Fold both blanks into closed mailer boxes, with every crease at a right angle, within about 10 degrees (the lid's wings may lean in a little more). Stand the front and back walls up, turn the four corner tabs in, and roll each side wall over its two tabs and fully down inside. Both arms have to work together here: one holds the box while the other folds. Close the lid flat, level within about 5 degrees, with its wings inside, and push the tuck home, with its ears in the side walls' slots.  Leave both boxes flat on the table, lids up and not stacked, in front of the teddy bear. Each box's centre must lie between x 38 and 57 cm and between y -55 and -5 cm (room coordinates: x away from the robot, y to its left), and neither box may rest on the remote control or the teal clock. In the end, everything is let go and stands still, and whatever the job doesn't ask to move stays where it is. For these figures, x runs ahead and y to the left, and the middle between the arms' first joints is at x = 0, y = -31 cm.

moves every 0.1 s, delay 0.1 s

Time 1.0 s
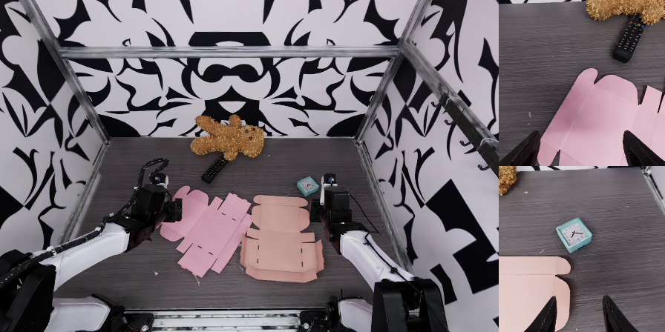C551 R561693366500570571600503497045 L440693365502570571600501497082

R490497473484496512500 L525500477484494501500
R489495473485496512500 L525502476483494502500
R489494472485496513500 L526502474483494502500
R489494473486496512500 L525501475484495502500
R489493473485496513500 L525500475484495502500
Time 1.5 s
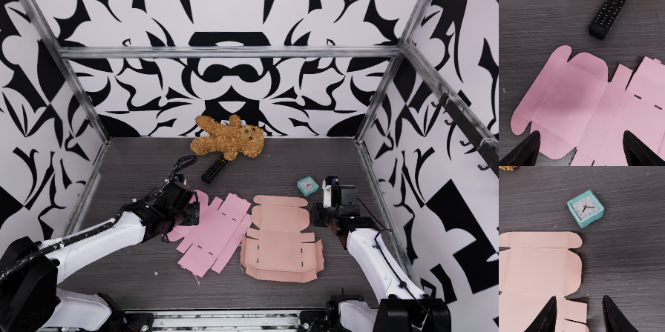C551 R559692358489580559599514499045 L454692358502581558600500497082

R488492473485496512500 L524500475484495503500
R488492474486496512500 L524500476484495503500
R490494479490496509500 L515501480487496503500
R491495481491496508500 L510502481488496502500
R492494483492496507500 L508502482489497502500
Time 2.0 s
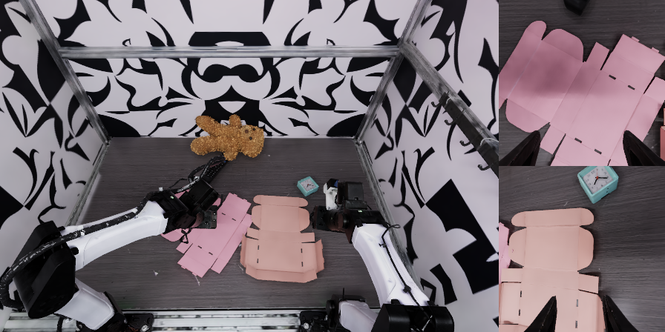C551 R556691351478586546597525499045 L464692352500589546600500500082

R493492486493497507500 L511500483490498502500
R494492488494497506500 L512499485491498501500
R494494489495497506500 L508499487492498501500
R494495490495497505500 L506500488493498502500
R495495491496498505500 L505500489493499502500
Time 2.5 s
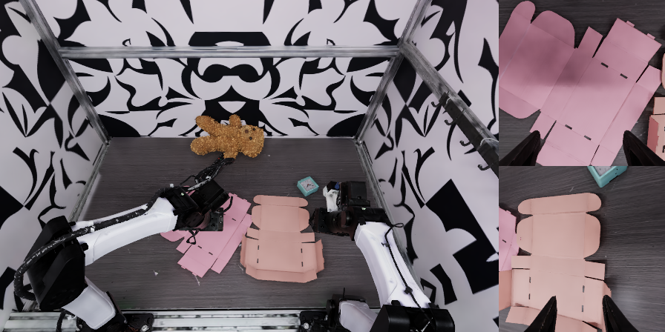C551 R554689347473587540595530500045 L469692349500592539600500501082

R495495492496498504500 L506500489493499502500
R496495492496498504500 L506499489494499502500
R496494493497498504500 L504499490494499502500
R497495495497498503500 L501499491495499502500
R497495496498499503500 L499499494496499502500
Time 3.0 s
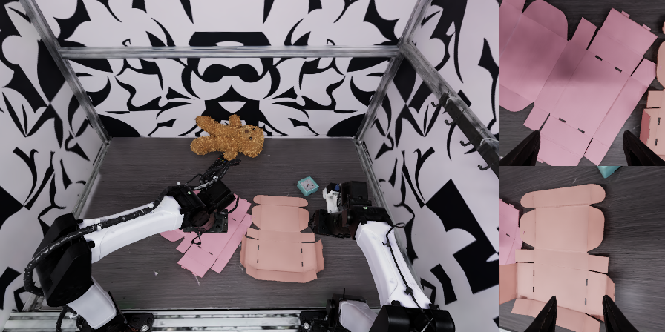C551 R554689345470588537595532500045 L472692347500594535600500501082

R497495497498499503500 L498499494497499502500
R498495498499499503500 L498499495497499502500
R498495498 L498499495497500502500
R498495498 L498499495497500502500
R497495498 L498499496497500502500
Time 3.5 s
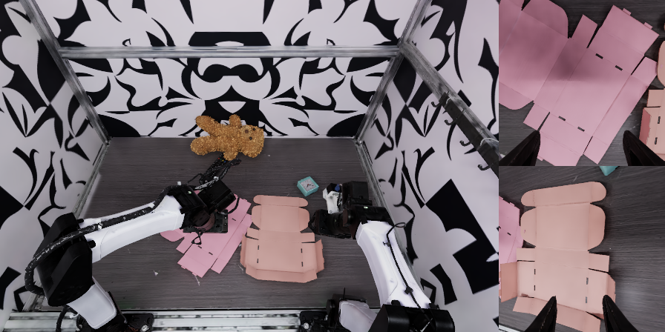C551 R554689345470588536594533500045 L472692347499594535600500501082

R498495498 L498499496497500502500
R498496498 L498499496498500502500
R498496498 L498499496
R498496498 L498499496
R498495498 L498499496
R498496498 L498499496498500502500
R498496499 L499499496
R498497499 L499499498
R498497499
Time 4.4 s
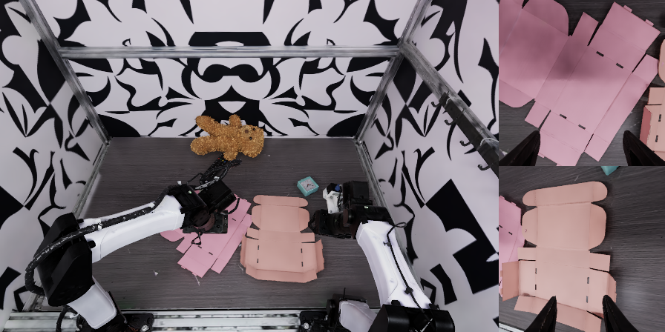C551 R553689345469588536594534500045 L472692346499594534600501501082

R498497499
R498497499
R498497499
R498497499
R499497499
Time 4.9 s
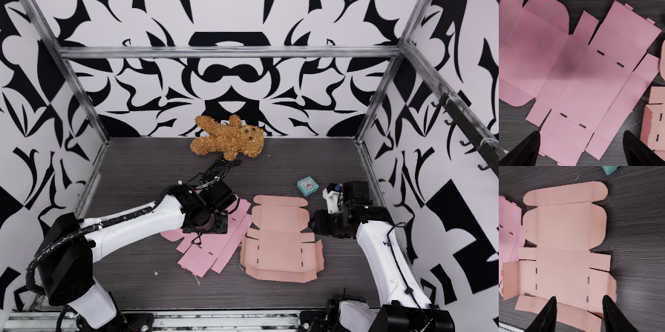C551 R553688345468588536594534500045 L471692346498594533600502501082

R499498499
hold
hold
hold
hold
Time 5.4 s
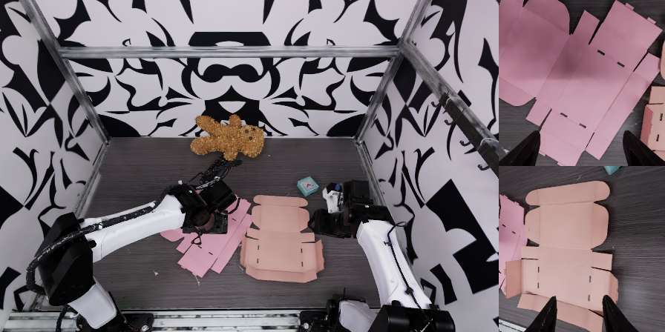C551 R553688345467588535594535500045 L472692346498594533600502501082

L503514503496500500500
L506529506492500500500
L506529505492500500500
L507533507492500499500
L509531509493501497500
L509526509494501497500
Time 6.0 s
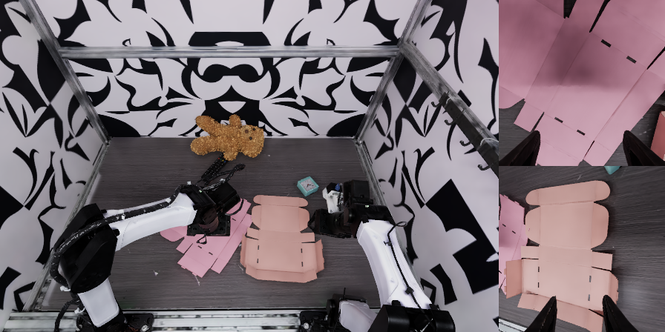C551 R553688345467588535594535500045 L473703347496597522600504503082

L509526509494502497500
L509521508495502497500
L508519508495502497500
L506518506496502498500
L504515505496502499500
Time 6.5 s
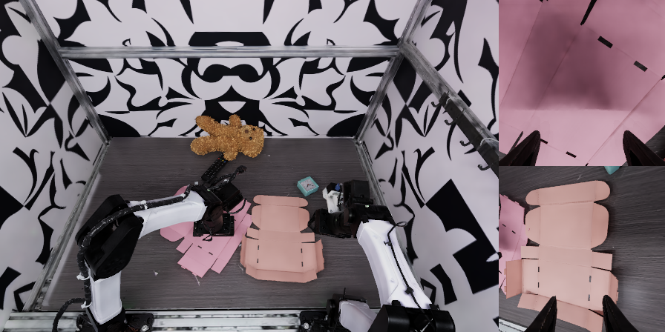C551 R553688345467588535594535500045 L475714349497599514600503503082

L503509503498502499500
L503507504498502499500
L501507504498502499500
L500508504498502499500
L498510503498502500500
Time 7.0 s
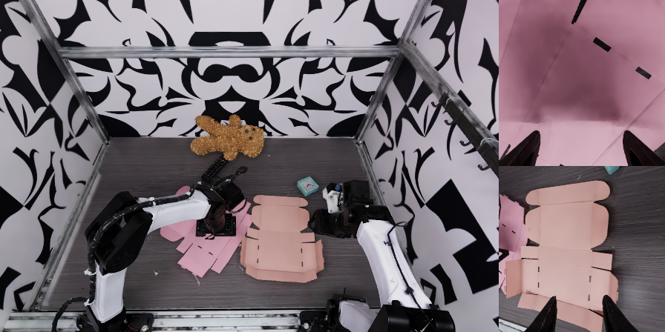C551 R553688345467588535594535500045 L476716351498599511600502503082

L499510502498502500500
L499509502498502500500
L499507502
L499503502
L499503502
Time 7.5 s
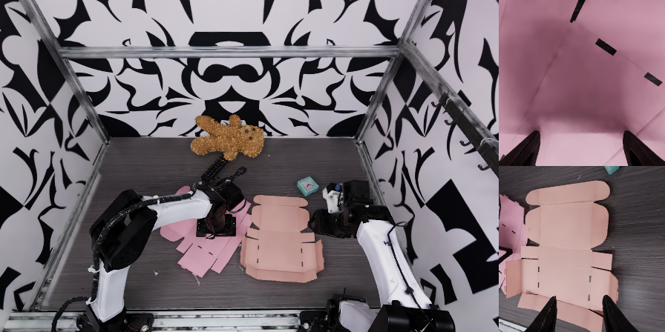C551 R553688345467588535594535500045 L476718351498600510600502503082

L499503501
L499503501
L498503501
L498503501
L498503501
L498503501
L498503501
L498503501
L498502500
L498502500
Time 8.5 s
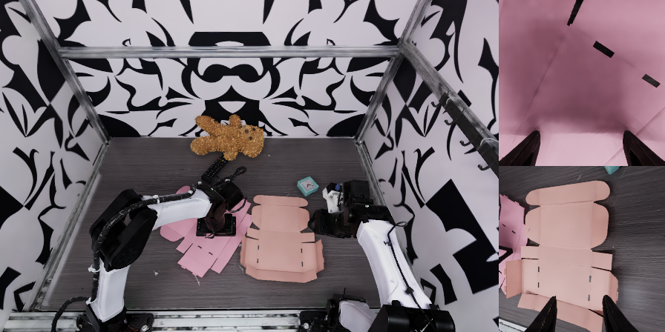C551 R553688345467588535594535500045 L477718351499600509600501502082

L498502500
L498502500
L498502500
L498502500
L498502500
L498502500
L498502500
L498502500
L499502499
L499502500
L499502499
L499502499
L486502497500505501500
L473502495500509501500
L461502492500513501500
L453501490499515502500
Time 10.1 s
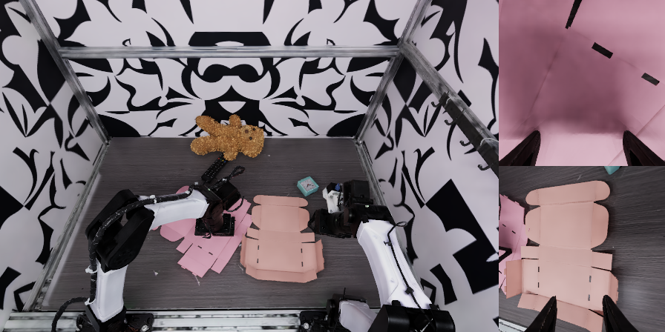C551 R553688345467588535594535500045 L471718352502599511600498494081

L453500488498517503500
L456498486498519503500
L459498484498521502500
L461499484498522502500
L462500484498523502500
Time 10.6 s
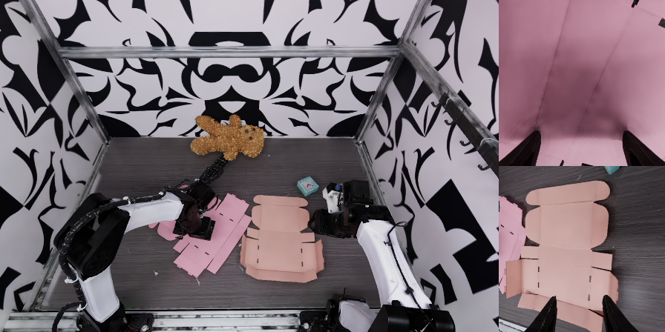C551 R553688345467588535594535500045 L455718350503599510597500475081

L464500485499524502500
L465501484499525502500
L465502484498525502500
L465503483498526502500
L465502483498526502500
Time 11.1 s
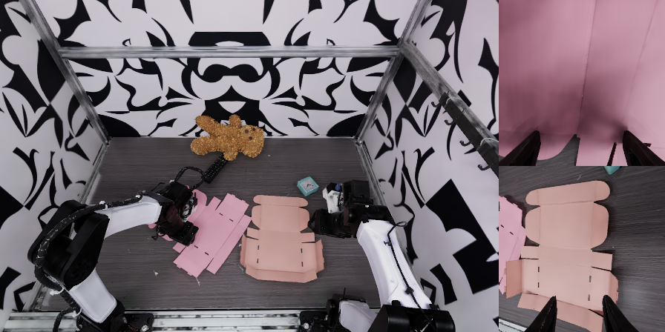C551 R553688345467588535594535500045 L444719348506599510588499453081

L466501482498527503500
L467501481497527503500
L477502482497521503500
L479503483497520503500
L481503482497519503500
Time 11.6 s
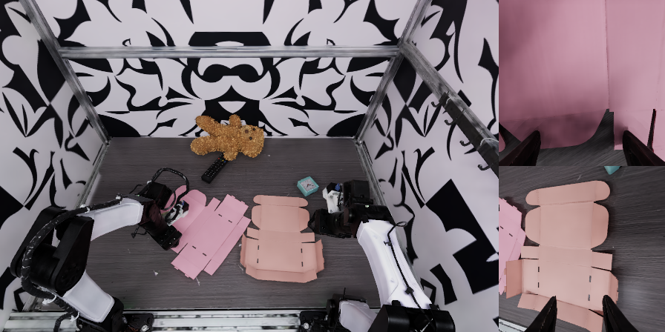C551 R553688345467588535594535500045 L434719347509599510574500433081

L479503482497518503500
L482502482497514504500
L485501482496512503500
L486501482496510503500
L485501483496510502500
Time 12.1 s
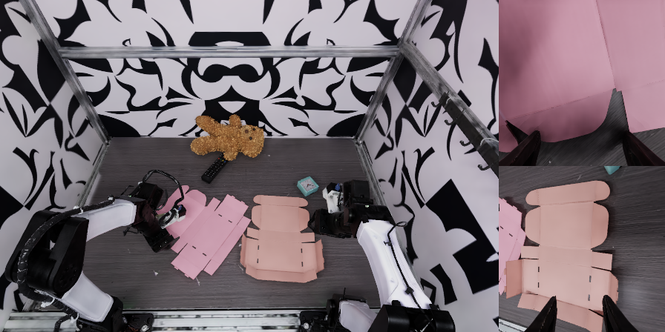C551 R553688345467588535594535500045 L428719346509599508562501421081

L487501484496511502500
L488501484497511502500
L490501484497510502500
L492500485497508502500
L494501485497506503500
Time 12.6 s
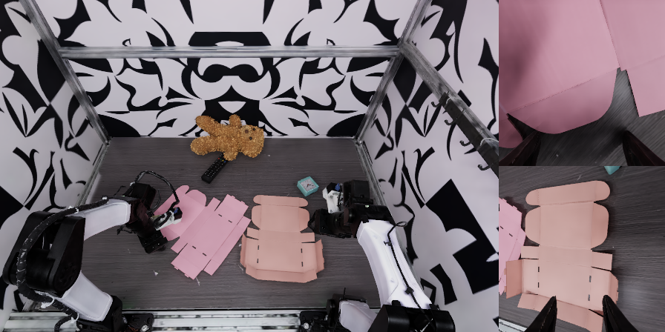C551 R553688345467588535594535500045 L426719345511599507555500416081

L495501485497504503500
L496501486497503503500
L500500500500500500500
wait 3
L499500498
L499500498
L499500498
L499500498
L499500498
L499500498
L499500498
L499500498
L499493497499493498475
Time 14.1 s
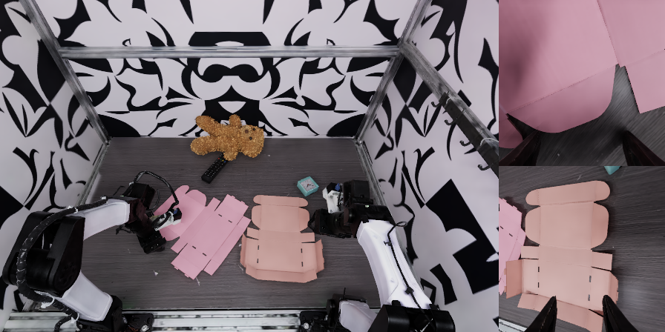C551 R553688345467588535594535500045 L425719345511599507553500415081

L499486497499486495475
L500479497499480491486
L504472497500476489500
R485502502500497498460 L508469498501477487500
R471503505500494496460 L510470499501479487500
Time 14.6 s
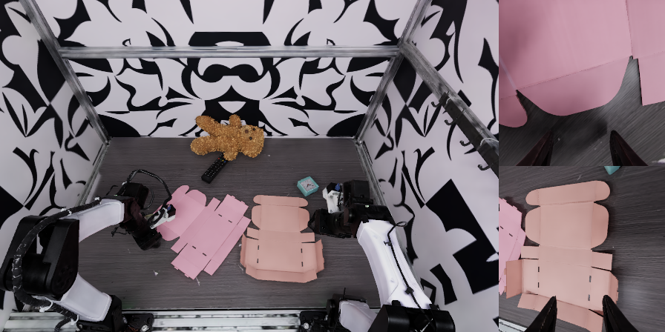C551 R551688344467588534594534502013 L423715344514599508571495430056

R461503507501492494476 L510473499501481488500
R460503511502493493500 L513476498501481488500
R463501514503496493500 L515477497502482488500
R464501516504497493500 L516478495502482488500
R463501516504497493500 L517482491502482488500
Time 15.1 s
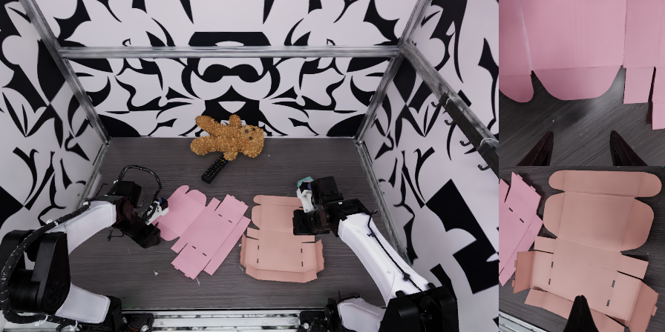C551 R534690345468590528594529516000 L424710343520597512583489445056

R462501516504497493500 L518486486500482488500
R462500516504496493500 L518489485500482488500
R462500516505496494500 L519488488500482488500
R461500515505496494500 L520487489501482488500
R461501514505495494500 L520487490502483488500
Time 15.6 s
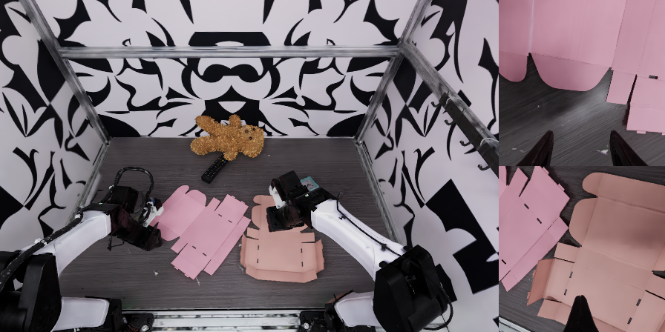C551 R518691348471592525594522527000 L427707338525596515592482465056

R461507515505495494500 L519487490502482487500
R463514515505494493500 L519487491502482487500
R466518514504494493500 L519488492502482488500
R465520514504494494500 L519488492502483488500
R464519515505493494500 L518488492502482488500
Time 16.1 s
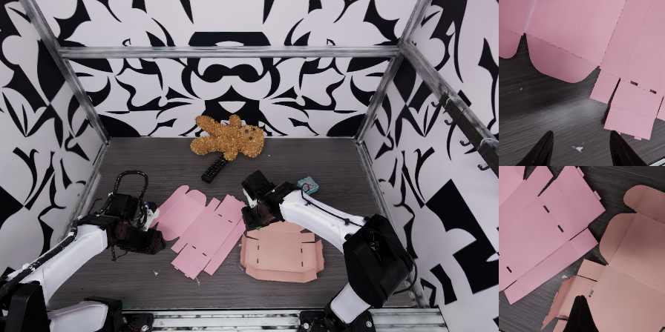C551 R502698351476594522591515538000 L432705334529593521595474485056

R463519515506493495500 L517488492502482488500
R463520515506492494500 L518488492502482488500
R463521514505491494500 L517488492502482488500
R463520514505491494500 L515489493502482489500
R463521513505490494500 L514489493502481489500
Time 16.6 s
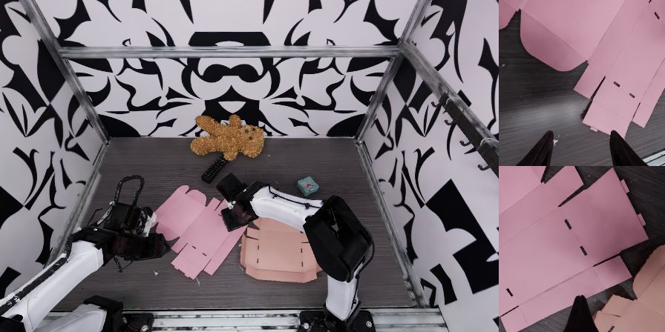C551 R487707356479595521587509548000 L436703329533590528593464504056

R464521511505490493500 L513490493502481490500
R465522510505490493500 L512490494502481490500
R477520506504493494500 L513489493502478489500
R491519502503496495500 L514488491502475488500
R501517500503498496500 L515489490502473487500
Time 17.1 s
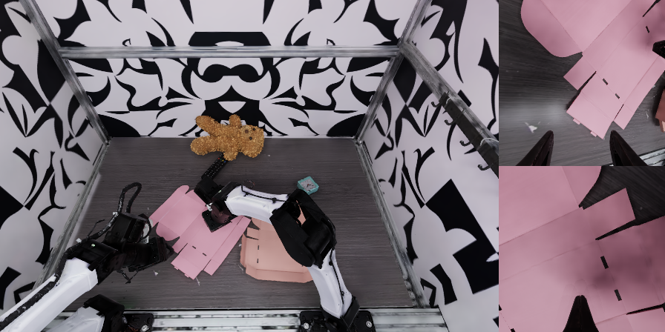C551 R475715359481596520582504557000 L441701324535587535587456522056

R501517502503499497500 L513490491501471486500
R502521500503500497500 L510499494500469486500
R504526498502500496500 L508506496501468486500
R505522497501500496500 L507509499501469486500
R504515498501500497500 L507506502503471486500
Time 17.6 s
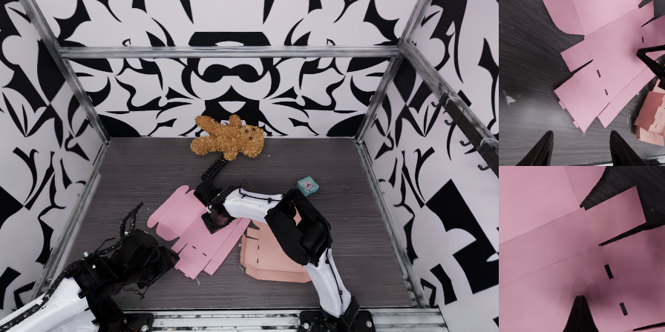C551 R474719360481596522582503558000 L446703318533584543573448545056

R504510498502500497500 L507500506504474486500
R504509498502500497500 L507496508505480488500
R504509498502500497500 L506495507504483489500
R505509497501500497500 L506497505504485490500
R505509496501500497500 L507501502503486490500
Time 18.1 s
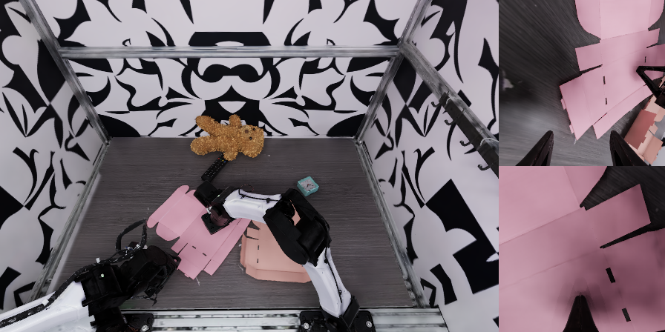C551 R474719360480595522582503558000 L447705318529581551556442559056

R505510496501500497500 L507502501503486490500
R506509496501500496500 L507501502503487491500
R506509496501500496500 L506498503503490492500
R505509496501500496500 L504495504504493493500
R506509496501500496500 L503494504504495494500
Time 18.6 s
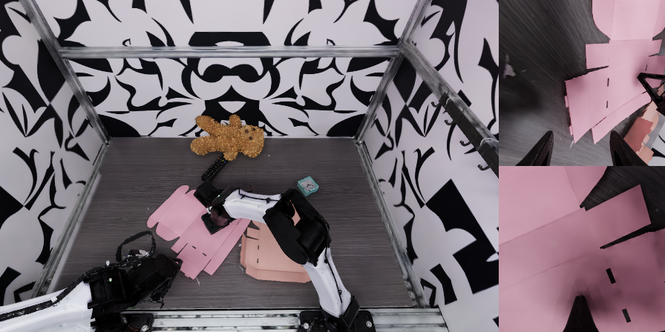C551 R474719360480595522582503558000 L448707317526580554547440565056

R506509496501500496500 L503495503503497495500
R506509496501500496500 L504495502503498495500
R506509496501500496500 L504495502503499495500
R506509496501500496500 L504496502503499495500
R505509496501500497500 L504496502503499496500
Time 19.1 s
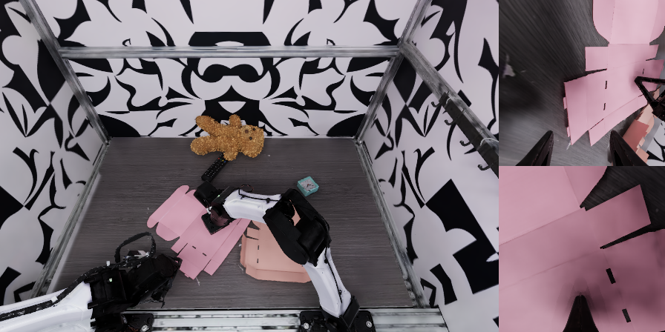C551 R474719360481595523582503558000 L448707318526579555545439566056

R506509496 L504496502503499496500
R506509496 L504495502503499496500
R505509496 L504495501502500496500
R506509496499500497500 L504496501502500496500
R506509496499500497500 L504496501502500496500
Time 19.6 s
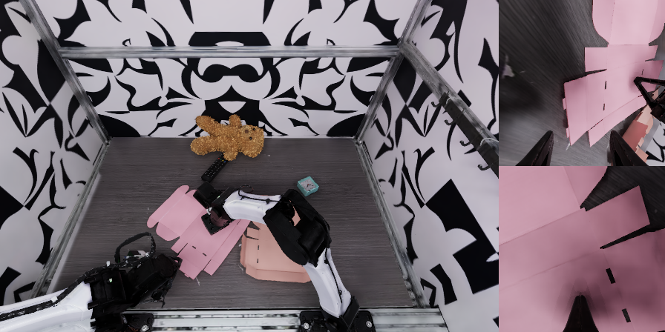C551 R474719360481595524582502558000 L448707318526579556544439566056

R505509496499500497500 L504496501502500496500
R506509496499500497500 L504496500502500496500
R506509496499500497500 L505496500502500496500
R506509496499500497500 L505496500502500496500
R505509496499500497500 L504496501502500496500
R505509496499500497500 L504496501502500496500
R506509496499500497500 L504496501502500496500
R506509496499500497500 L504496501502500496500
R505509496499500497500 L504496500502500496500
R505509496499500497500 L504496500502500497500
R506509496499500497500 L503497501502500497500
R506509496499500497500 L503497501502500497500
R505509496499500497500 L503497501502500497500
R505509496499500497500 L503497501502500497500
R505509496499500497500 L505501499502500497500
R505509496499500497500 L507506498502499497500
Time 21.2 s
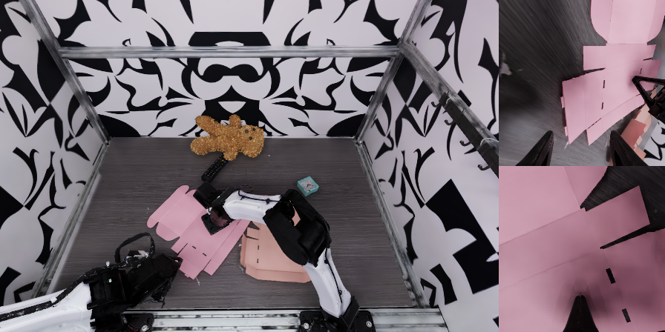C551 R474719360481595524582502558000 L449707318527578556544438565056

R506509496499500497500 L507511499
R505509496499500497500 L505513501502498498500
R505509496499500497500 L505512504502498497500
R505509496499500497500 L506510505503499495500
R505509496499500497500 L507504504503499495500
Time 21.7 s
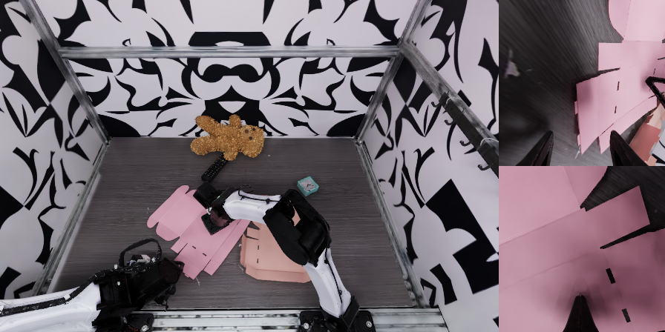C551 R474719360481595524582502558000 L449714317526579555545440566056

R506509496499500497500 L507499503503500495500
R505509496499500497500 L510496508502500496500
R505509496499500497500 L510497512502500497500
R506509496499500497500 L513497516502500497500
R506509496499500497500 L516496516501502497500
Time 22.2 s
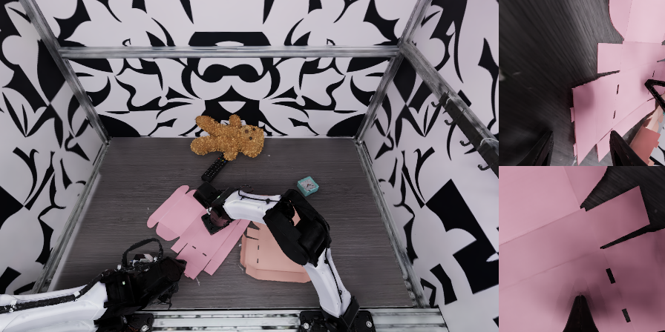C551 R474719360481595524582502558000 L451714320526578558542437566056

R506509496499500497500 L514496510500503497500
R505509496499500497500 L511496504500504497500
R505509496499500497500 L509494500500504498495
R506509496499500497500 L507492500500503498495
R506509496499500497500 L508488502500503498500
